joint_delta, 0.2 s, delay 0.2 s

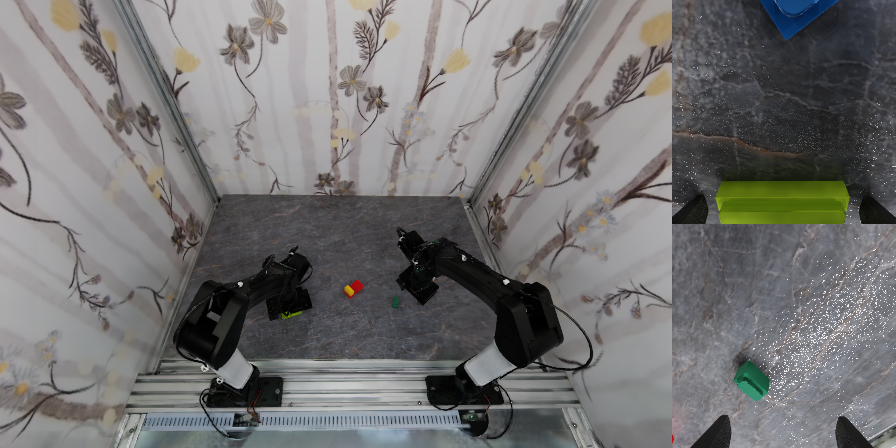R joints 24 91 66 -64 0 74, 251 -188 88, -1 1 -100, -77 -64 0, 59. L joints -24 93 49 -47 1 -44, 228 200 14, -1 0 -100, 30 -95 0, 88. Camera -125 67 899, 63 -2 -77, -1 -100 1

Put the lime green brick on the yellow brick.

R500500500500500500501 L500501501497497494464
